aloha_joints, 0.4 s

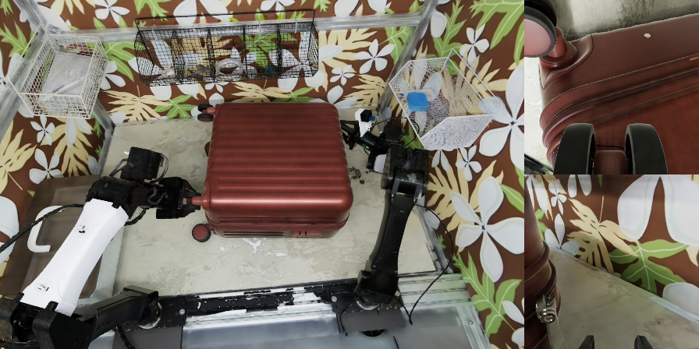R joints -20 142 82 62 -63 2, 570 -341 104, 71 70 0, 70 -71 -1, 22. L joints -18 69 64 -58 22 -102, 248 163 205, 28 -47 -84, 93 -8 36, 46. Camera -112 -14 888, 53 -3 -85, -7 -100 -2
[-0.310, 1.201, 1.118, -1.014, 0.377, -1.787, 0.51, -0.349, 2.476, 1.433, 1.084, -1.100, 0.031, 0.24]

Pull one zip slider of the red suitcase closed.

[-0.234, 1.201, 1.100, -0.921, 0.310, -1.895, 0.03, -0.349, 2.476, 1.433, 1.084, -1.100, 0.031, 0.24]
